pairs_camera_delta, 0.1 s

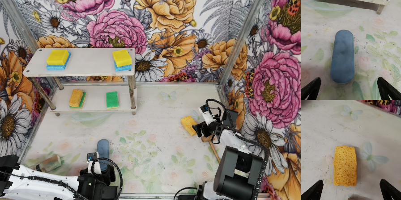R 265 119 912, -32 -11 94, 88 -39 26, 93. L -219 298 788, -4 -25 97, 99 -14 0, 93. Camera 880, 1 -64 -77

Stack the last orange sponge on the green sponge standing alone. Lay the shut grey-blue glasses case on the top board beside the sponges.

R: position x=-8 y=+22 z=+12 rotation rx=-3.3 ry=-2.8 rz=+0.4 grip=+1 | L: position x=-13 y=-3 z=+2 rotation rx=+2.0 ry=-4.2 rz=+2.9 grip=+1
